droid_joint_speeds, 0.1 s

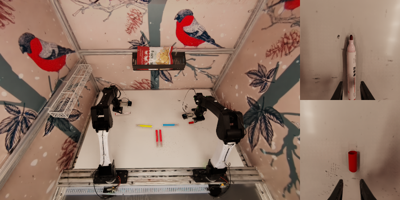R joints 3 111 83 -60 0 -95, 364 -288 52, 1 0 -100, 99 13 1, 27. L joints 4 136 119 -72 11 89, 463 303 42, 0 -17 -98, -100 -8 2, 27. Camera -118 64 881, 64 0 -77, -1 -100 0

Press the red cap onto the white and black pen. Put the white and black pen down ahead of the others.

[0.00, 0.00, 0.00, 0.00, 0.00, 0.00, 0.71, 0.00, 0.00, 0.00, 0.00, 0.00, 0.00, 0.70]
